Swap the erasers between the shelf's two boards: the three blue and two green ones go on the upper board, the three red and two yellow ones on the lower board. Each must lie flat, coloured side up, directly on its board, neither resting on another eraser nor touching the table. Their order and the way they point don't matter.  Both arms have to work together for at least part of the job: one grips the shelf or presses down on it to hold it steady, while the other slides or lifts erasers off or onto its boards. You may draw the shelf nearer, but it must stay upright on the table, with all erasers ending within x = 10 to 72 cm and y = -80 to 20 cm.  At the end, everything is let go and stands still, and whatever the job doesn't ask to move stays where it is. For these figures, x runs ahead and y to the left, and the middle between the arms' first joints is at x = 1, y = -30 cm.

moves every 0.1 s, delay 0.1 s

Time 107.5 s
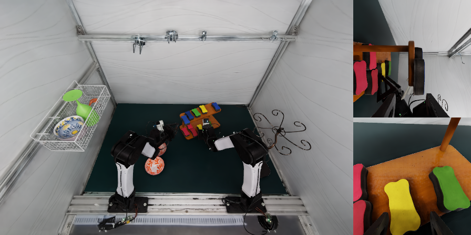C549 R543711404492553584600502508053 L500684393570501571502400500040

R505500489
R507499477499502499500
R508499465497500498495
R509494460496499497495
R501472475498490497500
R496459490499482497500
R497443499500477498500
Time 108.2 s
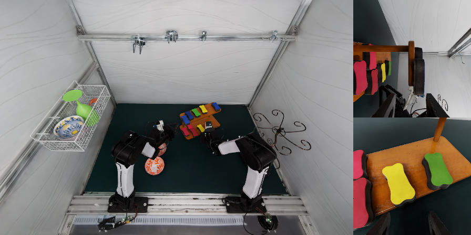C549 R545708395491556583599501510049 L500684393570501571502400500040

R499433502500475498500
R499430505502477499500
R497434506503479500500
R494461514501486499500
R493485523499492499500
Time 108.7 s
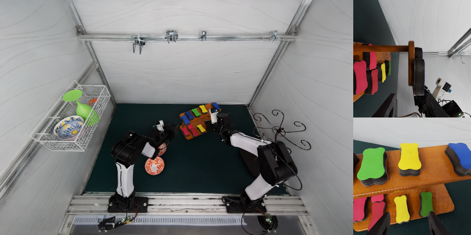C549 R548680402474548584596500529049 L500684393570501571502400500040

R491500523498496500500
R491508519498499500500
R494507508
R496500502
R497497500
